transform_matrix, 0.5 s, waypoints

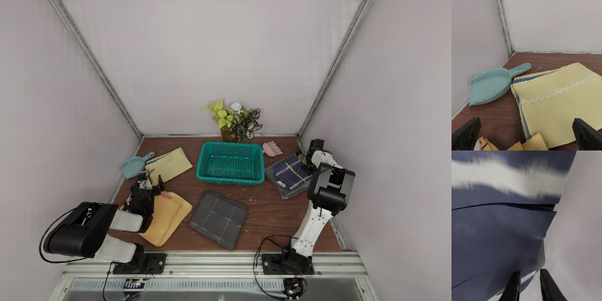R 432 -557 38, 18 -45 -87, 39 -78 49, 20. L 347 343 98, 93 31 -18, 29 -95 -12, 96. Camera -54 -64 798, 65 1 -76, 0 -100 -1
right matrix: 0.902 0.392 0.184 0.432 0.431 -0.782 -0.450 -0.557 -0.033 0.485 -0.874 0.038; gripper: 0.020
left matrix: 0.210 0.295 0.932 0.347 -0.054 -0.948 0.312 0.343 0.976 -0.115 -0.183 0.098; gripper: 0.096

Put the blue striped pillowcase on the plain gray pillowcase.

right matrix: 0.901 0.372 0.221 0.444 0.433 -0.769 -0.471 -0.562 -0.005 0.520 -0.854 0.045
